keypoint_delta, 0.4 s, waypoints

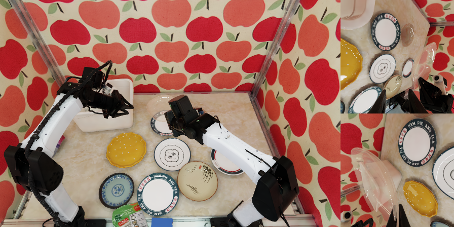R -8 627 495, -37 66 65, 30 75 -59, 4. L -179 594 525, 65 70 29, 66 -71 25, 33. Camera 858, -1 76 64, 100 1 0

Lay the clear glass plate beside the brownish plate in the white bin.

R475502499506514490504506494 L503504500500503491507496491
